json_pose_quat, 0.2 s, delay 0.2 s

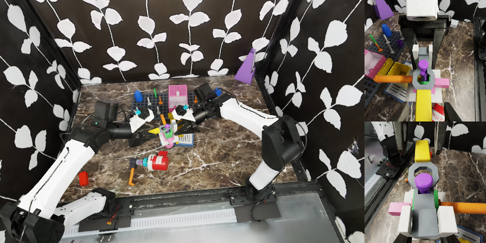R 242 3 209, -23 87 -43, 97 25 -1, 31. L 211 91 260, 22 -82 -53, -96 -27 1, 39. Camera -160 3 880, 55 -4 -84, -9 -100 -1
{"right": {"position": [0.242, 0.003, 0.209], "rotation": [0.424, -0.521, -0.667, -0.324], "gripper": 0.031}, "left": {"position": [0.211, 0.091, 0.260], "rotation": [0.297, 0.698, -0.528, 0.382], "gripper": 0.039}}

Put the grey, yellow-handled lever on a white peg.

{"right": {"gripper": 0.000}, "left": {"position": [0.217, 0.089, 0.252], "rotation": [0.288, 0.707, -0.519, 0.384]}}
